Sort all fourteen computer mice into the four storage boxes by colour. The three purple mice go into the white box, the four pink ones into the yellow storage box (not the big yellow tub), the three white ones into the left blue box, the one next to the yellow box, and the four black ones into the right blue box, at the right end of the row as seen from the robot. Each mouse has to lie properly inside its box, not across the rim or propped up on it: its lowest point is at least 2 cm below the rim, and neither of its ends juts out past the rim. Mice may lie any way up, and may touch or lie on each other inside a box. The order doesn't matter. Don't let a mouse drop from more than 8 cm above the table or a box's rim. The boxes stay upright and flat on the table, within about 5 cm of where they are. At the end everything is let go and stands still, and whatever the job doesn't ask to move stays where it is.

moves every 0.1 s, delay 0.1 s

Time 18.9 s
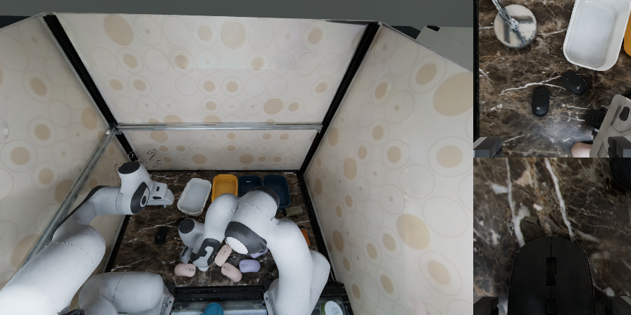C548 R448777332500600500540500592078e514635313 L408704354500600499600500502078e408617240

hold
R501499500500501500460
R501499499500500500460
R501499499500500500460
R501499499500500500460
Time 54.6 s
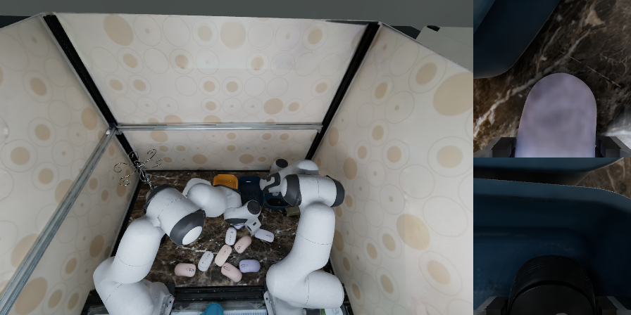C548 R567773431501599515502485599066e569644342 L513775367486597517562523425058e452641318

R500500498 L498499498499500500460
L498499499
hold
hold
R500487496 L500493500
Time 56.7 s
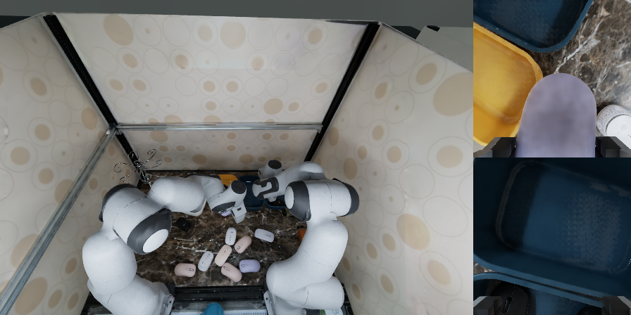C548 R548756407498600507469493595074e564625323 L492747373486598511544516412058e431622307

R477496473502483500500 L469498508492513497490
R477497473502483500500 L470498508492513498490
R477496473501483500500 L470498509493514498490
R476496473501482501500 L470498508493514498490
R475496474502482501500 L470498508493514498490
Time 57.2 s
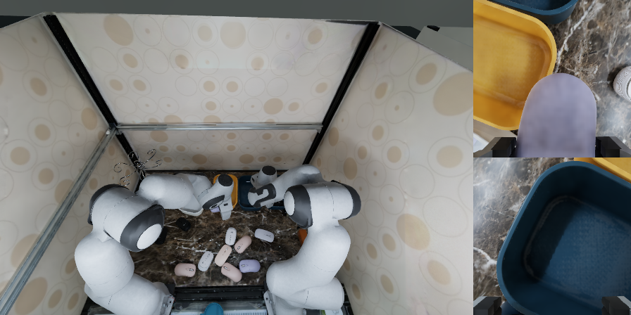C548 R539756395497600504452495587074e562622318 L478747377486599506530509405058e426620307

R475495474502482501500 L470498508493513498490
R476495474502483500500 L470498509492513499490
R476495474502483500500 L470498509492513499490
R476495474502483500500 L470497509492513500490
R475495474502482500500 L469497509492513500490
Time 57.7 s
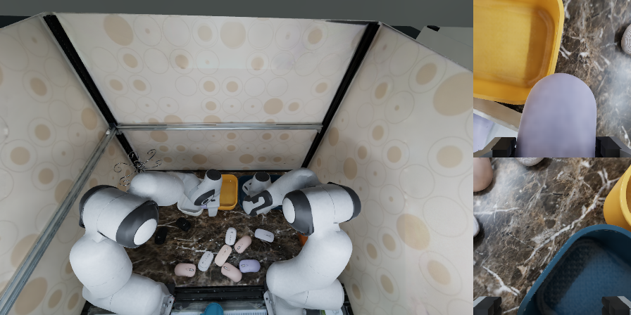C548 R529756384497600502436496577074e559619313 L464747382485599501514503401058e422619307

R474495474502482500500 L469497509493513500490
R473495475502482500500 L469497510493513500490
R473495475502482501500 L468498510493513501490
R473495475502482501500 L467501511493513501490
R473495475502482501500 L467504512493513502490
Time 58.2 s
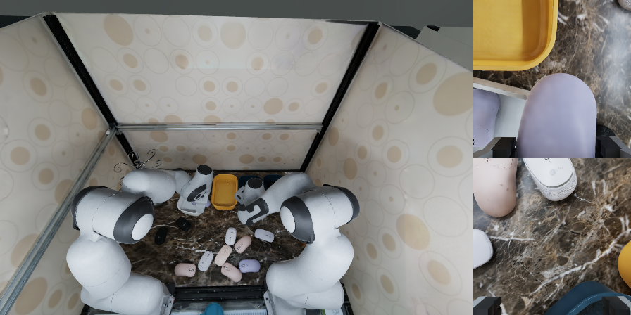C548 R520757373498600500422498563074e556617309 L450747385482598496499496400057e418619308

R473496475502483501500 L469510513493513502490
R472497475502483501500 L470516514494514503490
R471498476502483501500 L471522515494514503490
R471499476502483501500 L472528516494514503490
R471499476503483501500 L482524514495511502490
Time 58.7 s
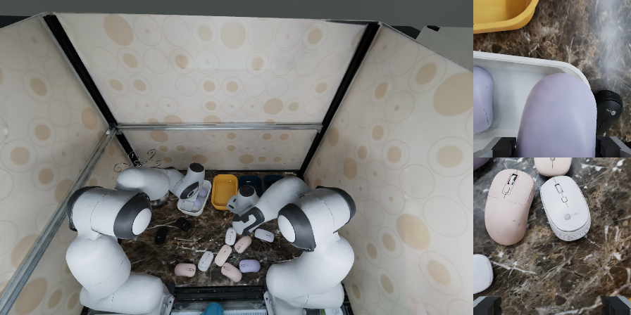C548 R511757361499600498412500548074e553616306 L438749387478597493485489402057e416620310

R471499476503482501500 L492519513496507501490
R479498485503487501500 L501513514498505500490
R481498487502488501500 L504509514499504499490
R482498489503489501500 L504507513500504499490
R481499489503489501500 L504507513499503499490
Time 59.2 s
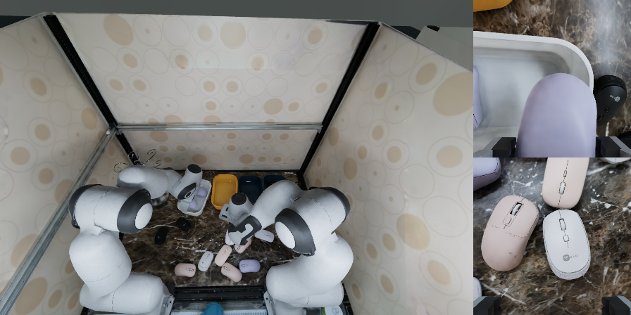C548 R504759353501600498406501534074e550616305 L435752387476597491481486403057e415622313

R484498492502491502500 L504507511
R484499493502493502500 L503507508
R486500496502494502500 L502505504
R486500496502494502500 L500502501
R486501496502495502500
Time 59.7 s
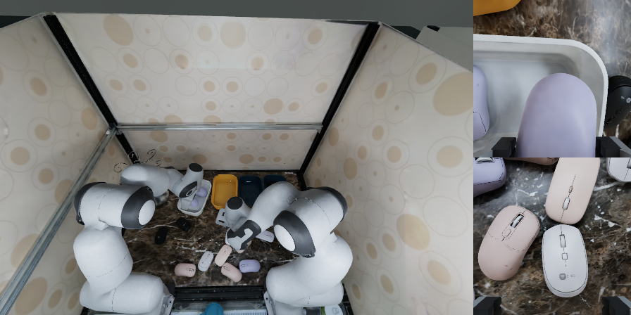C548 R501759349502600499403502525074e549616304 L436755390477597491478485403057e415623316

R485502496502495503500 L499497499
R485503497501496503500 L499496498
R485503497501496503500 L499496498
R487503499500497503500 L499496498
R489503500500498503500 L499496498
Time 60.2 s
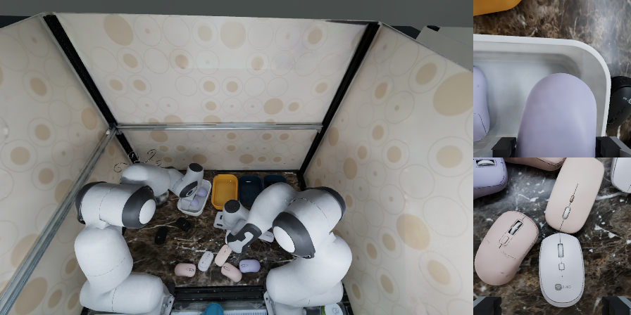C548 R499760346503600500402503520074e548616304 L436755391477597491478485403057e415624317

R490503502500499504500 L499496498
R490503503500500504500 L499496498
R490502503500500504500 L499497498
R490502503500500504500 L499497497
R491503502500500503500 L499499497
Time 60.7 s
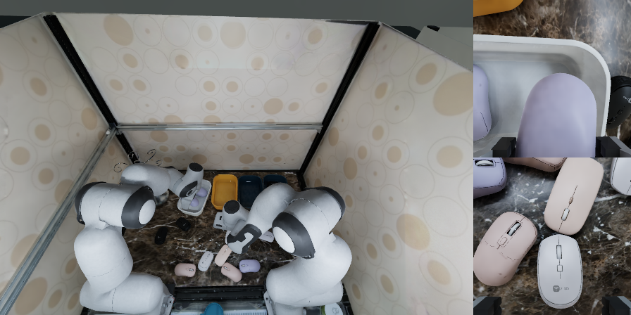C548 R499759347502600501402502519074e548616304 L436754391477597491478486403057e415623316

R493503501 L499500497
R495503501 L499500497
R496502502 L499501497
R497501503 L500500498
R498500503
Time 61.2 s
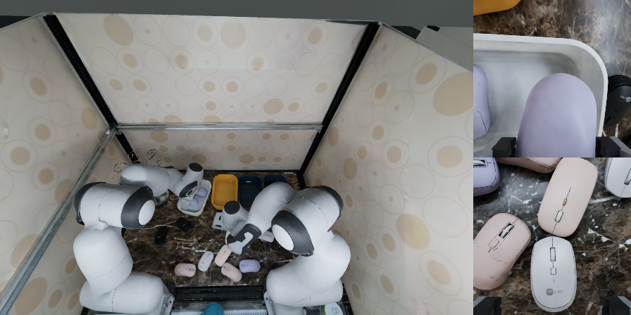C548 R497760346500600500402500519074e548617306 L435754390477597491479485403057e415623316

R499500502
hold
hold
hold
hold
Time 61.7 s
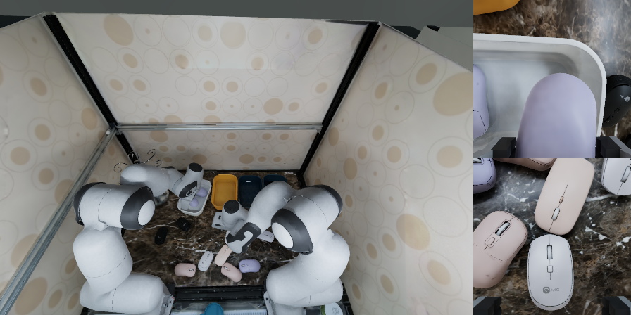C548 R497760347500600500402500519074e548618307 L435754390477597491479486403057e415623315

R500505501500499499500
R499510503500498499500
R497516505499497500500
R495520506499497500500
R494522505
R494522504
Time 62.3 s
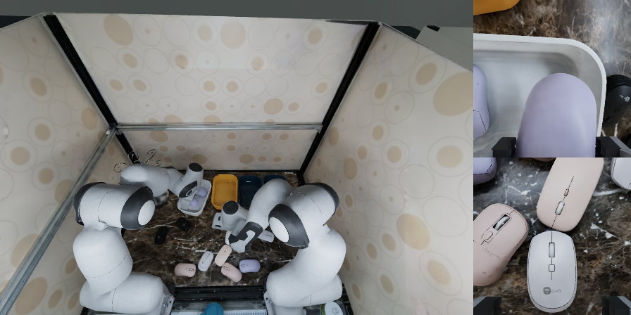C548 R497765348502600501401502516074e546620312 L435754390477597491479486403057e415623315

R494521503
R494520503
R496519501
R498519499
R498515498 L501506502
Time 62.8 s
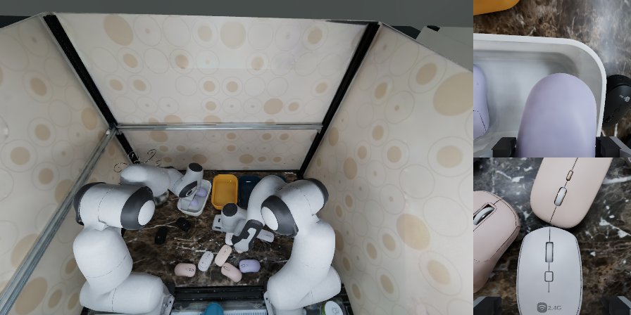C548 R497772348502600500401502516074e543625319 L435754390477597491479486403057e415623316

R498511498 L501510503
R497507500 L501514504
R496504501 L502516505
R496503501 L502519506
R496502501 L502520507
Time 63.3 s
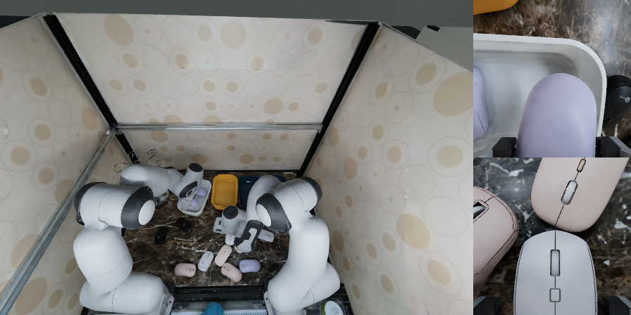C548 R498776347502600500401502516074e541627322 L436755390477597490478485404057e415623316

R496502501 L502521509
R496502501 L501519510
R496501501 L501516510
R495500502 L501513511
R495499502 L501511511
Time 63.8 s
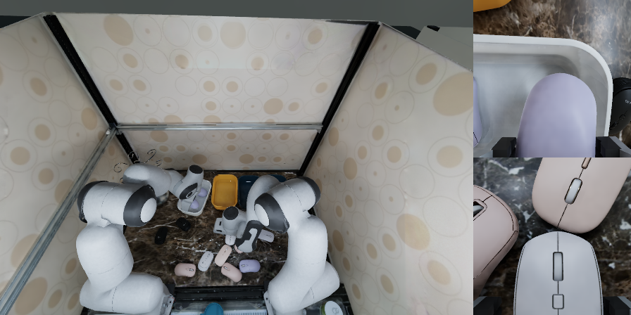C548 R498777347502600500401502516074e540628323 L436758389477597490477485404057e415625318

R495499502 L501510511
R495499502 L501510511
R496499501 L501510509
R497500501 L501508506
L502505503
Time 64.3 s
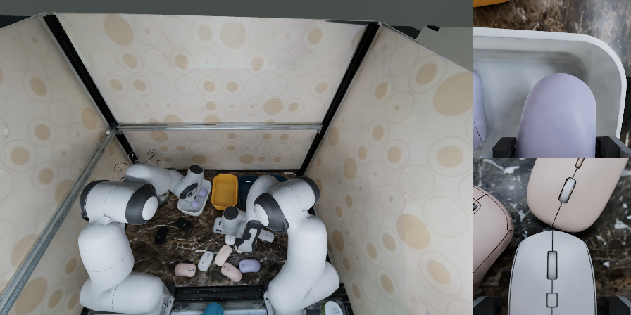C548 R497777347501600500401501516074e540628323 L436761392477597491479486403057e416626320

L502501501
L501497500
L500496499
L499496498
L498496498
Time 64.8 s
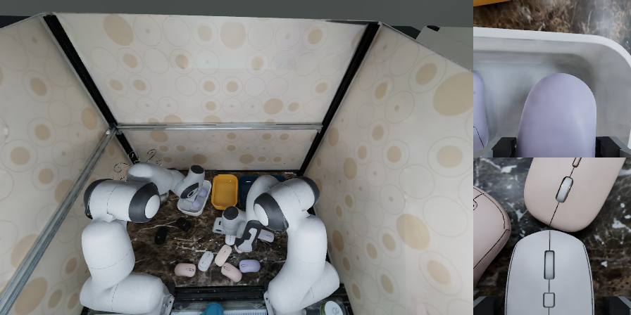C548 R497777347501600500401500516074e539628323 L436762393477597491479486403057e416628322

L498496498
L499496498
L499496498
L499496498
L499497497
L499497497
L499499496
L499500496
L499500496
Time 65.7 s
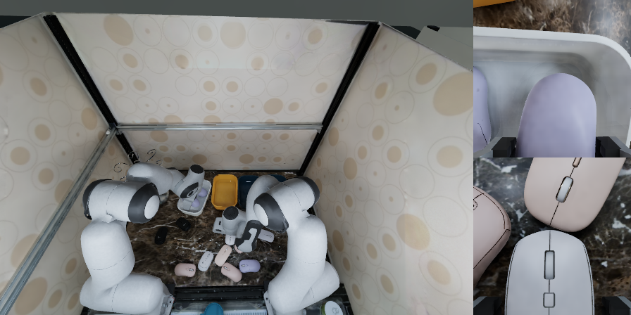C548 R497777347501600500401500516074e539628323 L436761393477597491479486403057e416627321

R500499500500500500460 L499513495
R500499500500500500460 L498526494
R500499500500500500460 L499525495
R500499500500500500460 L501522499
R502485499500500500460 L503517503501500499514
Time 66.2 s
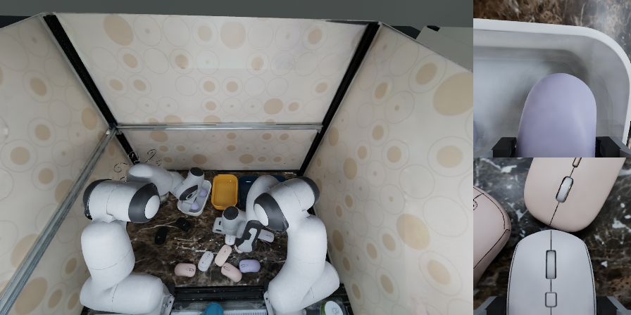C548 R497777347501600500401500516059e540628322 L435764389476596490478485404057e416627322

R503470498500500500460 L504513506501500499509
R505459497 L504511506502500499509
R514449508500506498490 L505490501
R523444517501512497490 L505468496
R531453523501517495490 L513463488500499499500
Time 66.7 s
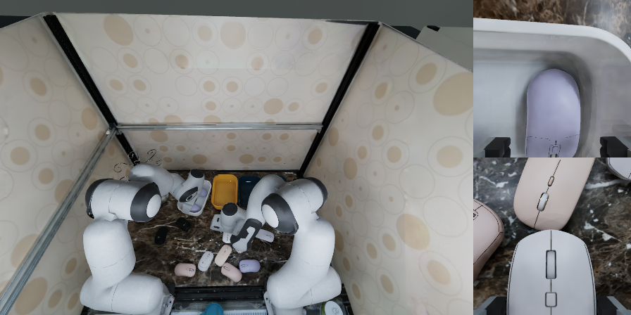C548 R494768350497600498402498522059e545624318 L436765390476597492478486403066e417627321

R536465524501520494490 L520462479500498498500
R537475522499522494490 L526470468499497497513
R534480520498523495490 L528480461498496497513
R530479520497525496490 L528487459498496497509
R527476522498526496490 L527491459498496497500
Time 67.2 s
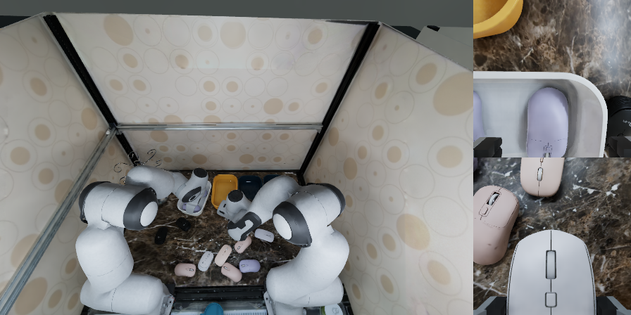C548 R504759361501600499412502547059e551618310 L445757384478597494479489403079e418623315

R526476523498526496490 L527492461499496497500
R526478524498526496490 L527491463499496496500
R527483525497526496490 L528491463500495496500
R528488525497527497490 L527491464500495496500
R527492526496527498490 L527491464500496496500
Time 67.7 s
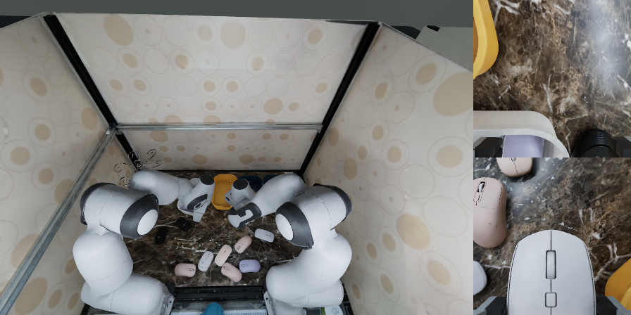C548 R511754372505600497431505572059e553617309 L455758373480598493482489402078e421621311

R526495525496527499490 L527492464500496496500
R523498526495527500490 L526493464500496496500
R521500526494527500490 L526494464500496496500
R520502527493527501490 L526495464500496496500
R519503528493527502490 L525496464500495496500
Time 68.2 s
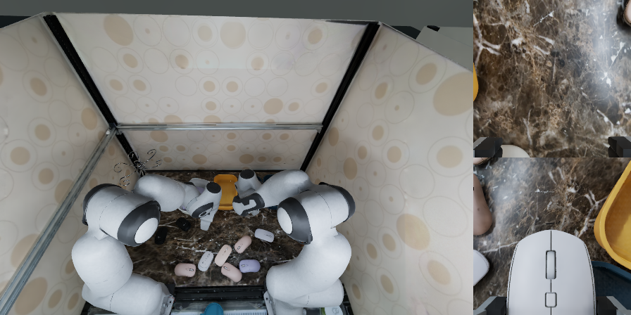C548 R521751384506600495458508591059e555619312 L466758363484598494484491402078e424620308

R519504529494527502490 L525496465500495496500
R519505529494527502490 L525496465500496497500
R518509528494527503490 L525495466500496497500
R516512527494527503490 L525495466500496497500
R510510518494519503490 L525494466500496497500
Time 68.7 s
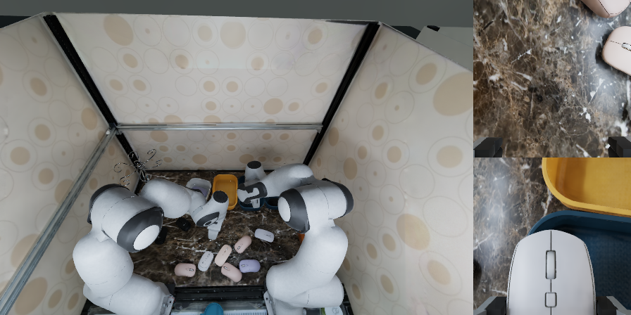C548 R529753395504599491490510599059e558622318 L477760352487599494487493401078e427620306

R504507509495512503490 L525494466500495497500
R498503502495506503490 L525494466500495497500
R496499498496504503490 L525494466501495496500
R496497496497503503490 L525495467501496496500
R496497496497502503490 L525495467500496497500
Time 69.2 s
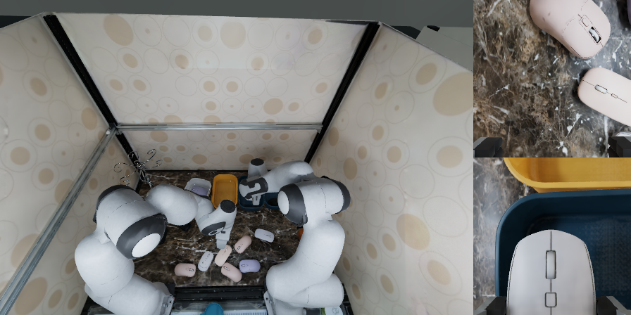C548 R531756399503599488499512599059e559625323 L488760342490599496490495401078e430620304

R496497496497501503490 L524496467500496497500
R497497497 L525496468500496497500
R499497498 L525497468500496497500
R502498499 L525498468499496497500
R503499499 L526499468499496498500
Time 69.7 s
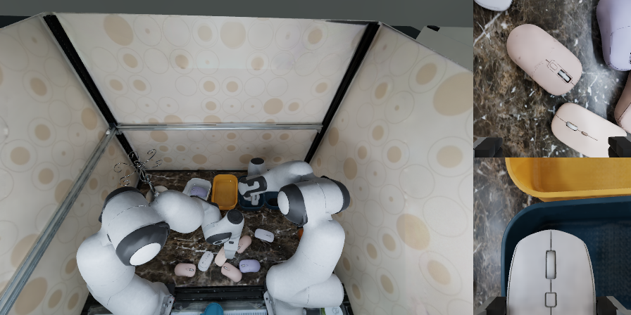C548 R530755398500599485500515599059e559625323 L498759331494600498493498400078e434620301

R503499499 L527500469499496498500
L528501469499496498500
L530502470499496497500
L531503471499497497500
L532504472499497498500
